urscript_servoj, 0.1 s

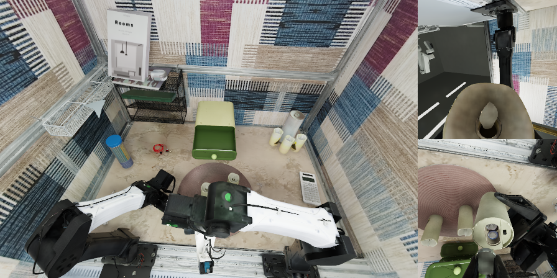R joints 87 101 116 -92 16 -103, 65 38 271, 26 21 -94, -18 97 17, 16. L joints -28 71 29 -29 85 -100, 90 69 164, -43 -90 -7, 89 -44 13, 52. Camera -99 6 817, 66 3 -75, 7 -100 1
servoj([1.5112, 1.7595, 2.0317, -1.6026, 0.2719, -1.8055]) # right
rq_move(210) # right
servoj([-0.4900, 1.2381, 0.5119, -0.5081, 1.4777, -1.7536]) # left
rq_move(113) # left

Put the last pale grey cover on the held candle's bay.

servoj([1.5341, 1.7523, 2.0043, -1.5433, 0.3054, -1.9740]) # right
rq_move(255) # right
rq_move(224) # left
